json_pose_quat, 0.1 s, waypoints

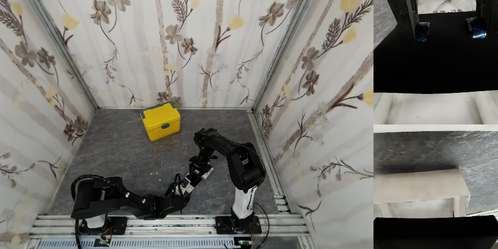R 198 -108 80, -49 36 -79, -63 -78 3, 35. L 157 -60 23, 67 -52 -53, -65 -76 -8, 68. Camera -130 -58 888, 64 -1 -77, -1 -100 1
{"right": {"position": [0.198, -0.108, 0.080], "rotation": [0.094, -0.891, 0.319, 0.308], "gripper": 0.035}, "left": {"position": [0.157, -0.060, 0.023], "rotation": [0.135, 0.815, -0.321, 0.463], "gripper": 0.068}}

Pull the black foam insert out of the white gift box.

{"right": {"position": [0.198, -0.104, 0.083], "rotation": [0.102, -0.892, 0.315, 0.307], "gripper": 0.024}, "left": {"position": [0.159, -0.064, 0.028], "rotation": [0.143, 0.813, -0.314, 0.468], "gripper": 0.064}}
